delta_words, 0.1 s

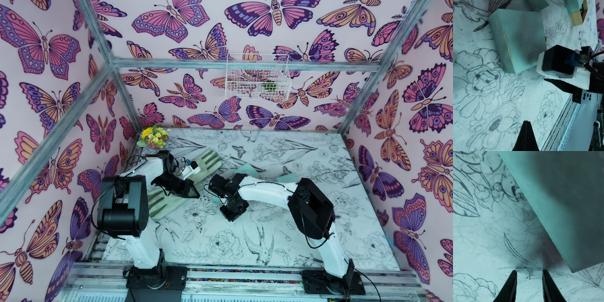R 37 842 347, 0 100 0, 77 0 63, 30. L -112 765 397, 72 69 -10, 60 -68 -42, 0. Camera 861, 1 77 64, 100 -1 0

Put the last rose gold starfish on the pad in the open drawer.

R down 4 near 3 ccw 1 open 1 L right 1 down 1 tipaway 0
